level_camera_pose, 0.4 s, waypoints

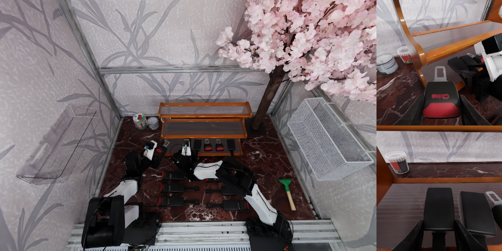R -17 853 513, 4 35 94, 100 -1 -4, 45. L -167 771 450, 53 29 80, 84 -1 -54, 49. Camera 905, -1 77 63, 100 1 0
R496713378504535594600499496045 L458693363553529580584499446049

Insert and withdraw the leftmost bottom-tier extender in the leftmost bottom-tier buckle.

R494716379499534594600502500000 L458693363553529579583498445006
